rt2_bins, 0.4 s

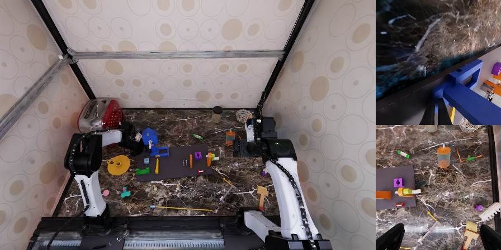R 250 -309 268, 52 0 -85, 0 -100 0, 95. L 375 167 29, 7 -64 -76, 7 -76 64, 6. Camera -127 -56 885, 64 -1 -77, -1 -100 0

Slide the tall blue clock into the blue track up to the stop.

0 128 128 128 128 128 128 1 129 121 128 128 128 128 240
